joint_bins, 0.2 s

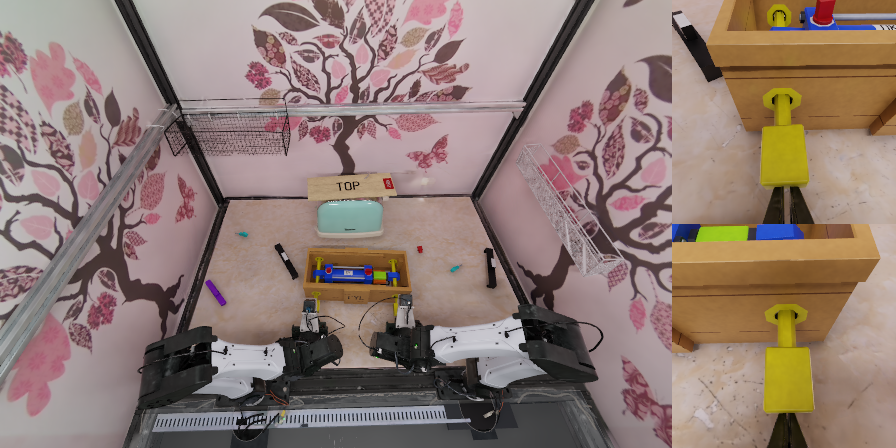R joints 77 81 33 -33 48 77, 170 -121 56, 75 -6 -66, -8 -100 -1, 2. L joints -74 70 15 -4 -54 -54, 187 140 53, 86 -8 -50, -9 -100 1, 3. Camera -128 71 888, 64 -1 -77, -2 -100 -1

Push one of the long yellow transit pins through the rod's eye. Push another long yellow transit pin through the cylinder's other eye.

128 128 128 128 128 128 3 128 129 129 129 129 128 6
